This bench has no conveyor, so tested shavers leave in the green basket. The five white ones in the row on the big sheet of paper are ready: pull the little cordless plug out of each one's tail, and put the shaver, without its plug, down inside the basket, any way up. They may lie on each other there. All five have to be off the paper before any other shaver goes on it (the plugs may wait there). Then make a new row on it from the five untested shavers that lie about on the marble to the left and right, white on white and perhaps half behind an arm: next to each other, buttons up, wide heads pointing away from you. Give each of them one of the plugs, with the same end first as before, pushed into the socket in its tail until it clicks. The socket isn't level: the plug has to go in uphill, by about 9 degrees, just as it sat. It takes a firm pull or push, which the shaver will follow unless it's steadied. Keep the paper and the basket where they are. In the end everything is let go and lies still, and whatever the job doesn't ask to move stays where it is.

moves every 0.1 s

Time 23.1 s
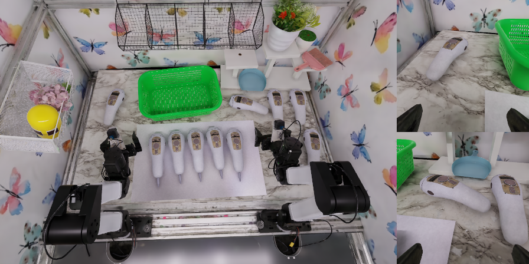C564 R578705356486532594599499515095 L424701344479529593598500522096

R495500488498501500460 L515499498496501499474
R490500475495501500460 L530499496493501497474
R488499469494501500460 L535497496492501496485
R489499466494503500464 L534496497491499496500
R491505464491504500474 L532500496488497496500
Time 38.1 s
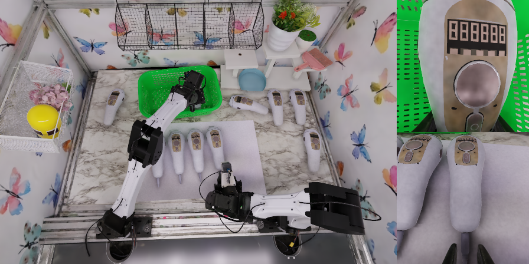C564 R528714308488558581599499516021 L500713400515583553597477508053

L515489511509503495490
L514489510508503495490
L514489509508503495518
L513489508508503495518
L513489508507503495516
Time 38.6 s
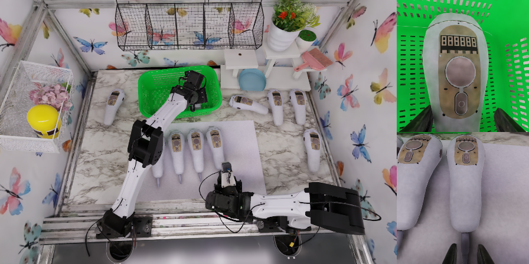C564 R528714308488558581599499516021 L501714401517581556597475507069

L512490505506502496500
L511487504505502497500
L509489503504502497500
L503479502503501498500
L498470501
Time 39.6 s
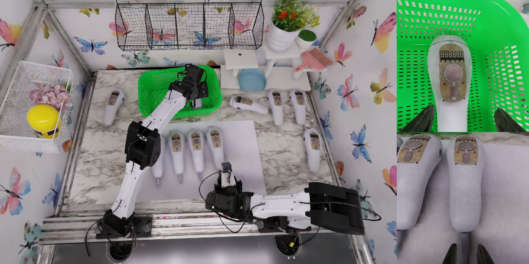C564 R528714308488558580599498516021 L503699400519577561596474503069

L507466453496497508500
L507479449492497509500
L499492460492496508500
L495494461491495508500
L495492458490494508500
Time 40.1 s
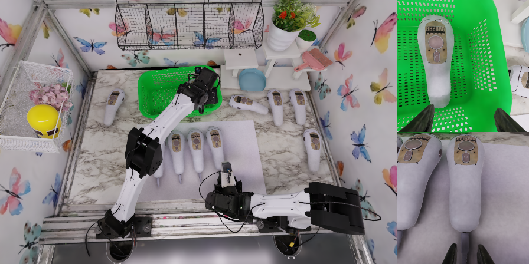C564 R528714308488558580599499516021 L510692387516580557598479502069

L498487452490494509500
L497485461493495507500
L500485460493495506500
L499486460493495506500
L500489455492494506500
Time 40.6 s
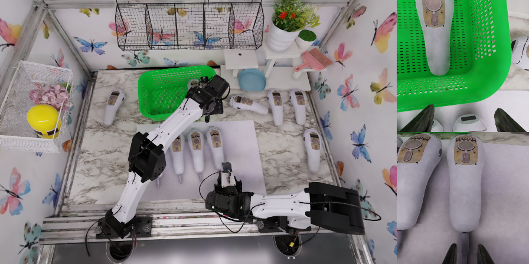C564 R528714308488558580599499516021 L514694372509588547599487506069

L497489465495495505500
L499492463495495505500
L497497461494494505500
L497505455491494507500
L495505462492495507500
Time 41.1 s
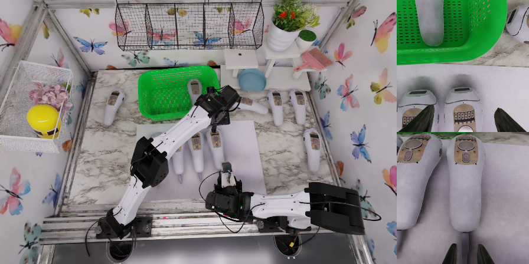C564 R528714308488558580599499516021 L520695359506591541599490507069

L496506462492495507500
L495509461492494507500
L495512457491494507500
L494508462493495506500
L495503466494495505500
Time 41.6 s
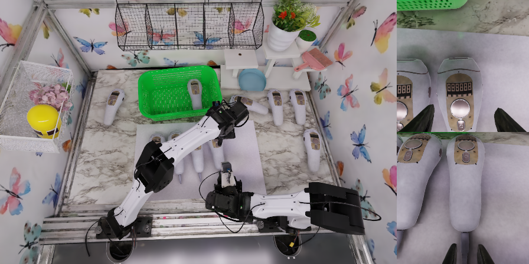C564 R528714308488558580599499516021 L523702346501595533599496509069

L493499472495495504500
L493497475495495504500
L492498475495495504500
L492498477495496504500
L491499479495496505500
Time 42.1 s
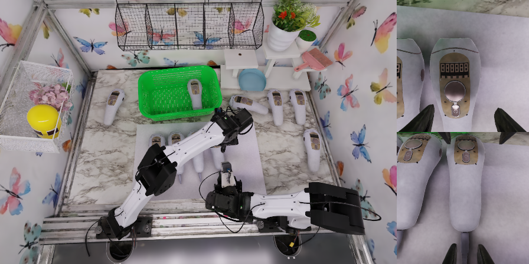C564 R528714308488558580599499516021 L526704340500596529599496512069

L490498481495497505500
L490498482496497505500
L490499483496497505500
L490500482496497505500
L489499484496497505500
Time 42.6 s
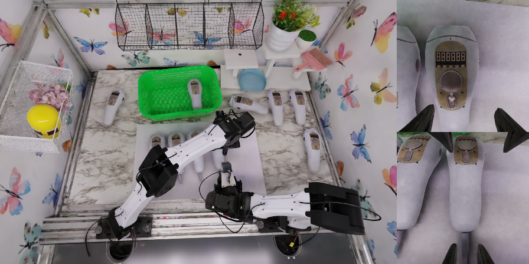C564 R528714308488558580599499516021 L527705338500596528599496512069

L488498487496497505500
L487496490497497505500
L487496491497497505500
L487496491497498505500
L487496491497498505500
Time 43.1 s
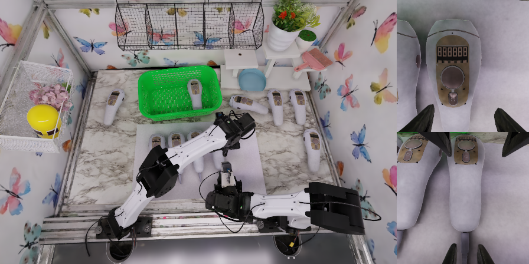C564 R528714308488558580599499516021 L527705336499596526599498513069

L489496492498498504500
L492495494499499503500
L495495496
L497495498
L498497500
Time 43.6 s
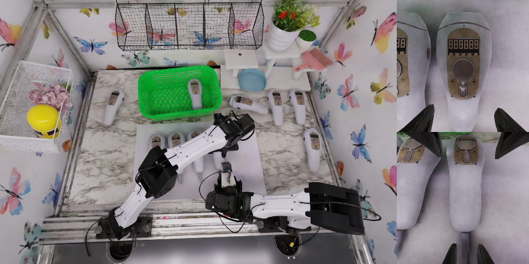C564 R528714308488558580599499516021 L525704334496597524599501515069

hold
L499501501
L499502501
L500502501
hold
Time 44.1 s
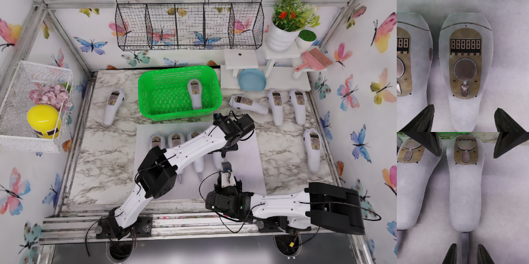C564 R528714308488558580599499516021 L524704334495597524599501515069

hold
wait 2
R498508505500501500500 L501514499500499500500
R497516509500502500500 L501527498500498500500
R497521509 L501536498
R496521505 L504533501
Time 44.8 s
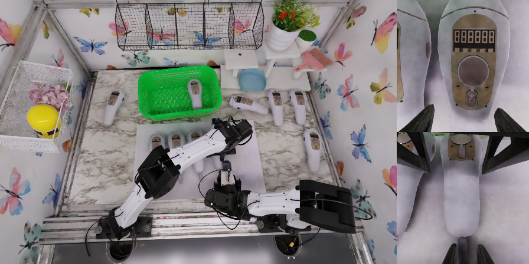C564 R529718310490558581599499513021 L523711332493597523599504515069

R495513502 L506522504501498497500
R494506501 L507516505502498497500
R496504501 L506516504
R497504500 L503515503500499499492
R498504500 L502512502500499500492
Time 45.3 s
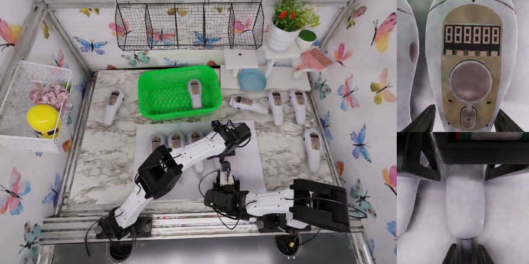C564 R528720310489558581599501513021 L524716333495597525599501517064

R499505500 L502510501
R499504500 L501510501
R499502500 L500510500
L499510500
R500500500500500499479 L499510499498500502460
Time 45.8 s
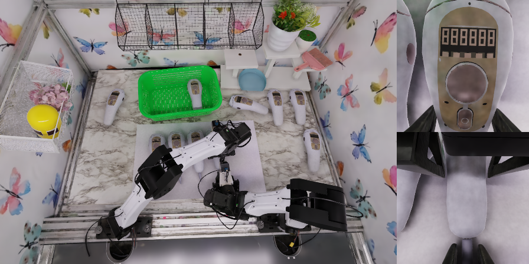C564 R528721310489558581599499514021 L524716333496597526599500517062

R500500500500500499479 L499509499498500502460
R500500500500500500491 L499509499498500502460
R500500500500500500491 L499509499498500501460
R500500500500500500491 L500508500499500501460
L499508500
L499508499
R500501495 L499508503
R500501491 L498507505
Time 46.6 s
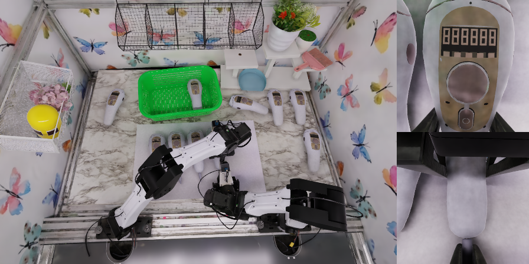C564 R528721310489558581599499514009 L524716333495597526599500517052

R501501490 L498507506
R502501488 L499507505
R502501487 L499507504
R502500489 L499507504
R502499490 L499507504
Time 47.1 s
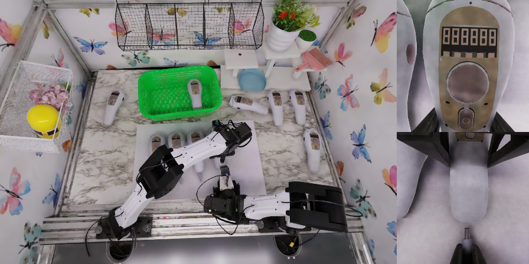C564 R528722306489559580599498516009 L524716333495597525599501517052

R502498492 L499507504
R502498494 L499508504
R502498496 L499507504
R502498498 L499507504
R501498498 L499507504
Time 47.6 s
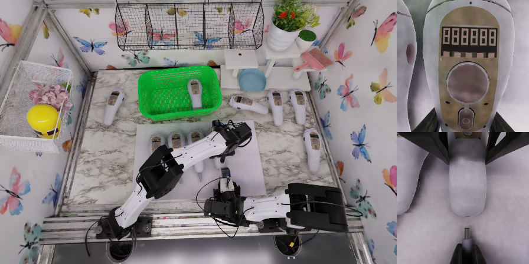C564 R528722305489558581599499515009 L524716333495597525599501517052

R501498499 L499507504
R500498499 L499507504
R500498499 L499507504
R500498499 L499507504
R500498500 L499507504
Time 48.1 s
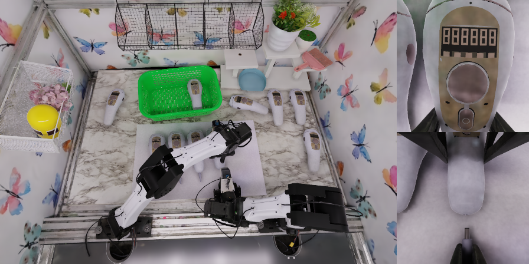C564 R529722304490558580599498514009 L524716333495597525599501517052

R499498500 L499507504
R499498501 L499507504
R499498501 L499507504
R499498501 L499507504
R498496493497503501491 L503493507500500498490
R498494485494506500491 L507479509502500496490
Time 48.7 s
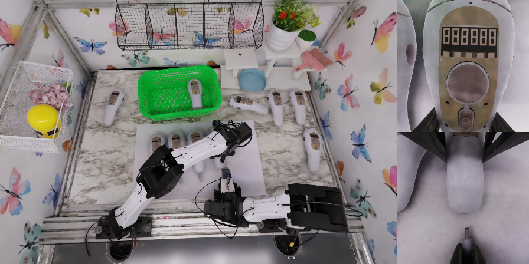C564 R528721303491559580599498513009 L525716334494597525599501517053

R497493482493507500491 L509473510503500495490
R503500481491509499491 L508459508505500494490
R510508481490510497491 L508444507507500494490
R513512484490509496491 L506441506508500494490
R511512487492508496491 L501435507509500494490
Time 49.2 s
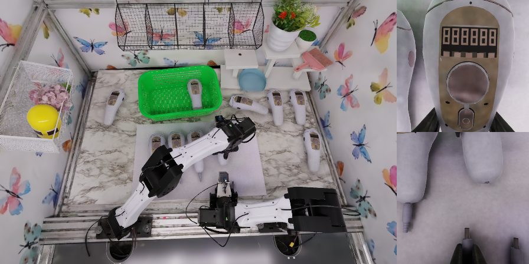C564 R526719297495565576600502504009 L527710336497596527599499517053

R510510490493507496491 L493433504511500496490
R507510491494506497491 L489426503512499496490
R506508493495504497491 L492430504512500495490
R506507495496502497491 L489423509514500493490
R506506497497501497491 L483420513515500492490
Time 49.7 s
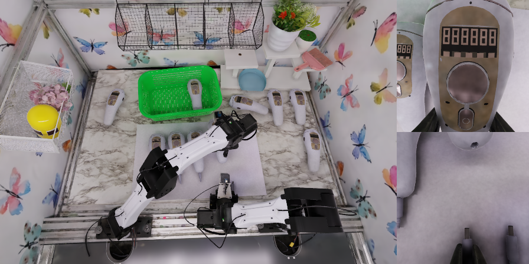C564 R527720295500569573600502499009 L525702336494595530598501517053

R505506498498500497491 L484429512514500493490
R504505498498500497491 L488436511513500493490
R504505498499500497514 L481441519513500494490
R504505498499500497512 L474441526513500494490
R503504499499500498510 L471439528514500494490
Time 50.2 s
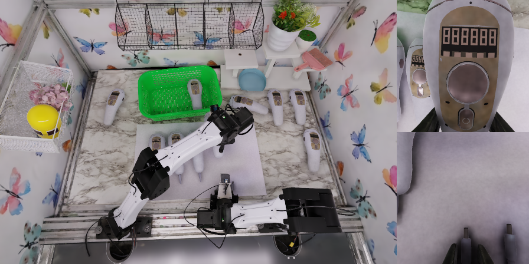C564 R527721294501570572600500499020 L520693340494594535598499518053

R502496499 L467437533515500494490
R501488500 L468440534516501494490
R500482500 L469445536515502494490
R498482501 L476452528514502495490
R494482503501499502500 L478452531514502495490
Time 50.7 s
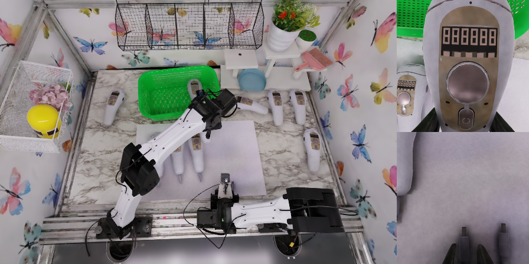C564 R528719294503570571600498499020 L509686350494592540598497520053

R492484505502499501500 L479451533515503495490
R488484507503498501500 L477448539516503494490
R490486506503498501500 L482448533516502493490
R484489511505496500500 L483447536517502493490
R478492516507494500500 L485446539518503493490
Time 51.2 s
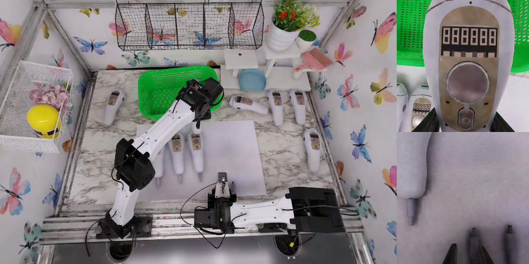C564 R525716294501570571600499500020 L499685360492590543598499520053

R468492521510493500500 L485444544519503493490
R473494519509494501500 L489448537517503493490
R468493521510493501500 L488456540516502494490
R464491524511492502500 L488464541515503495490
R456491527513491502500 L487466547515503496490
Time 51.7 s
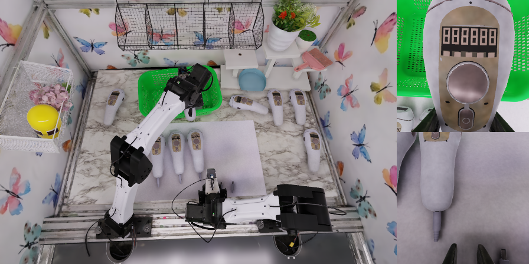C564 R514716300495565576600497509020 L492679374494586551598495519053

R465491522511493502500 L492465537514503495490
R476490515509495502500 L491465540516502495490
R487489510507497502500 L491467541516503495490
R492490508505499502500 L493467540516503495490
R494491508505500502500 L495476541515504496490
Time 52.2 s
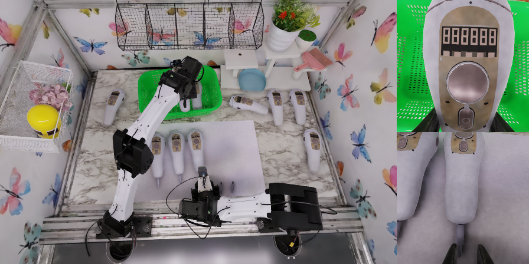C564 R508716303490561578599497515020 L486683386493584554598496519052

R495492507504501502500 L492482541514503497490
R495493506504501502500 L496478534513503496490
R497495504503500502500 L499483532512503496490
R499498502 L501487529512503497490
L502490529511503497490
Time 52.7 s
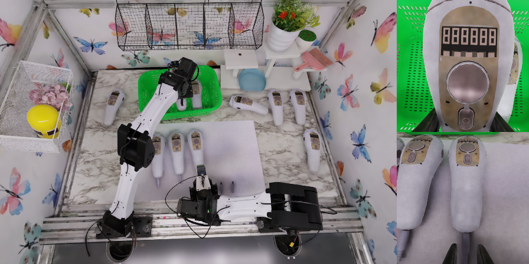C564 R506714305489558581599499514020 L482693394492585552598499518052

R503502500 L502497526510503498490
R503502500 L501504523507503499490
R503503499 L501507521506503499490
R504503499 L501496518507502498490
R503502499 L502498516507502498490
